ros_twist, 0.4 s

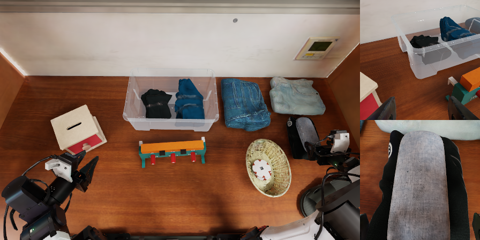R 346 -569 93, 78 5 -62, 7 -100 1, 88. L 250 265 219, 88 -39 -27, -40 -92 1, 45. Camera 60 -15 820, 47 -1 -88, 0 -100 1

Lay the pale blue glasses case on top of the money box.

right_twist: {linear: {x: 0.022, y: 0.000, z: -0.026}, angular: {x: 0.00, y: 0.00, z: 0.00}}
right_gripper: {position: 0.088}
left_twist: {linear: {x: 0.000, y: 0.000, z: 0.000}, angular: {x: 0.00, y: 0.00, z: 0.00}}
left_gripper: {position: 0.046}
